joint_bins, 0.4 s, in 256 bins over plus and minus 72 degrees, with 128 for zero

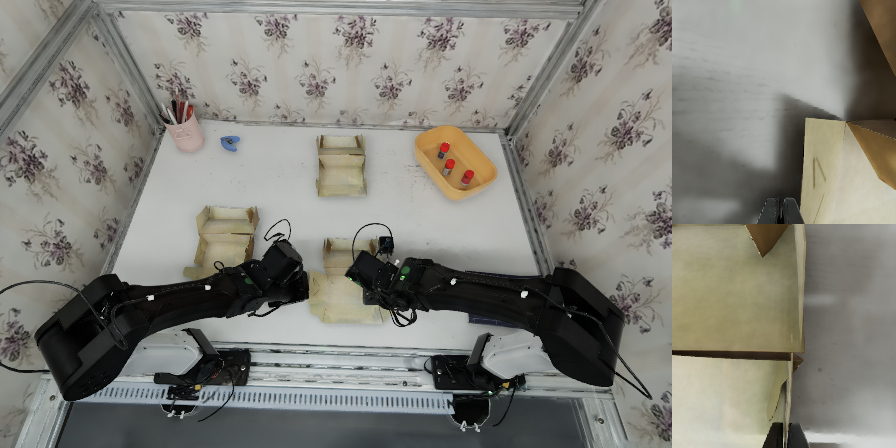R joints 59 85 45 -37 17 58, 178 -90 42, 38 5 -92, 1 -100 -4, 2. L joints -46 75 24 -7 7 -56, 180 87 17, 30 -45 -84, 6 -87 49, 0. Camera -118 15 832, 51 0 -86, 2 -100 1

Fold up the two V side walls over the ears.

128 128 128 128 128 128 0 122 128 136 121 125 123 0
